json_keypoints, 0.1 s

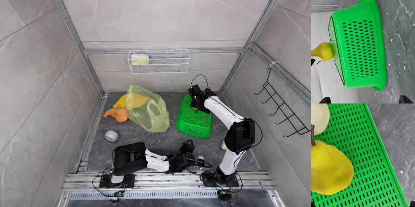R 418 -252 186, 43 -43 -79, -60 -80 12, 90. L 179 -132 105, 77 -52 -37, -30 22 -93, 67. Camera -123 76 883, 64 0 -77, -1 -100 0
{"right": {"points": [367.2, -200.4, 281.7, 451.0, -208.7, 180.0, 385.5, -296.3, 192.7]}, "left": {"points": [86.5, -70.4, 149.2, 166.2, -122.6, 64.1, 192.3, -141.9, 145.4]}}

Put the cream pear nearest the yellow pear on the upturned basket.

{"right": {"points": [326.7, -222.7, 289.7, 413.1, -233.2, 190.5, 344.2, -318.3, 200.5]}, "left": {"points": [86.5, -70.4, 149.4, 166.1, -122.6, 64.1, 192.4, -141.9, 145.8]}}
